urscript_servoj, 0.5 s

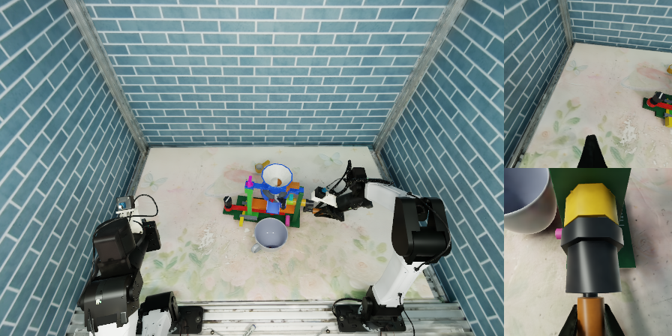R joints -1 106 65 -42 -44 -80, 341 -194 77, 9 70 -71, 99 -14 -1, 22. L joints 11 29 55 -57 -1 -1, 187 343 296, 84 18 -51, 21 -98 0, 0. Camera -126 62 903, 64 -1 -77, -1 -100 1
servoj([-0.0214, 1.8449, 1.1292, -0.7375, -0.7732, -1.3943]) # right
rq_move(197) # right
servoj([0.1848, 0.5002, 0.9523, -0.9904, -0.0216, -0.0125]) # left
rq_move(255) # left

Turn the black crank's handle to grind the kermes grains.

servoj([-0.0255, 1.8540, 1.1326, -0.7395, -0.7824, -1.3986]) # right
rq_move(132) # right
